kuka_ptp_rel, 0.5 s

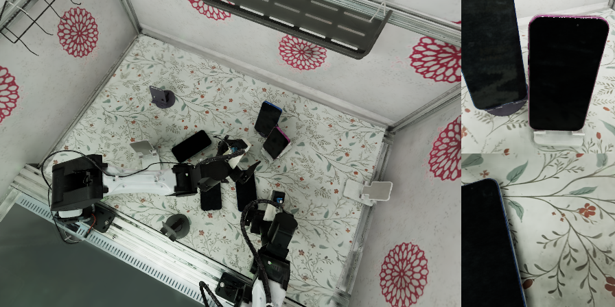R joints 4 60 22 -14 -13 -4, 266 -246 73, 61 26 -75, 27 -96 -11, 92. L joints -54 122 74 26 -27 -12, 395 -117 123, 84 -41 -35, -43 -90 2, 92. Camera 161 -170 853, 27 13 -95, 43 -90 0

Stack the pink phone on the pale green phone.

R: PTP_REL {A1 0.14, A2 -0.08, A3 -0.13, A4 -0.02, A5 0.33, A6 0.08}
R: GRIP(92.6)
L: PTP_REL {A1 -0.70, A2 2.65, A3 1.17, A4 3.36, A5 -0.05, A6 2.45}
L: GRIP(92.7)
